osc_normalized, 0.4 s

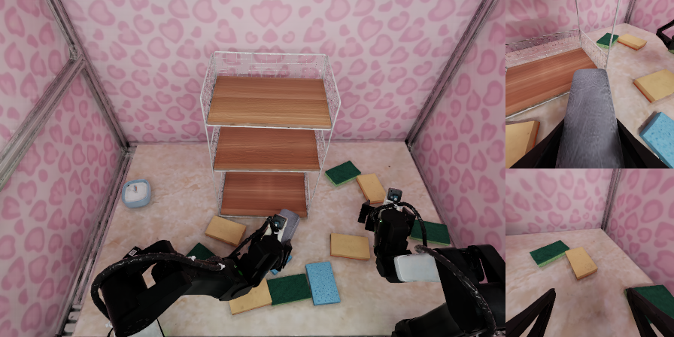R 376 -346 105, 89 -35 -31, -33 -94 10, 94. L 286 -14 82, 76 -42 -50, -49 -87 0, 62. Camera -111 55 885, 64 0 -77, 0 -100 -1

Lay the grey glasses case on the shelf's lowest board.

[0.000, 0.000, 0.000, 0.000, 0.000, 0.000, -0.99, 0.218, 0.034, 0.001, 0.002, 0.004, 0.146, 0.53]
